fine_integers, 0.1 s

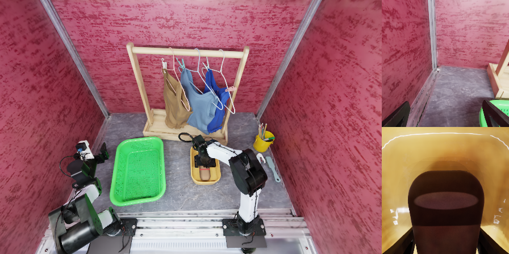R 316 -133 22, 12 -2 -99, 2 -100 2, 75. L 329 445 196, 98 20 -5, 20 -98 2, 92. Camera -120 -26 899, 64 -3 -77, 0 -100 3
31595,-13345,2154,31152,364,1864,7490,32854,44486,19577,-21820,-2350,-20719,9199

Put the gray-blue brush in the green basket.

31426,-13215,2116,31208,346,1794,7588,33174,45041,20696,-21331,-2343,-20933,9236
